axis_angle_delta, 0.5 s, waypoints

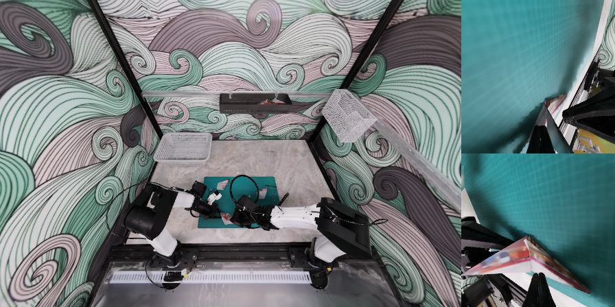R 154 51 30, 12 61 -79, -18 -76 -62, 0. L 173 103 16, -18 -79 -58, -13 -57 81, 0. Camera -58 59 800, 65 0 -76, 0 -100 0

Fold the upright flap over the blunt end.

right position: 0.5 0.3 -1.8; rotation: 0.59 -0.78 -0.22 0.8; gripper: 0.0
left position: -0.2 0.3 0.6; rotation: 0.98 0.17 -0.01 2.3
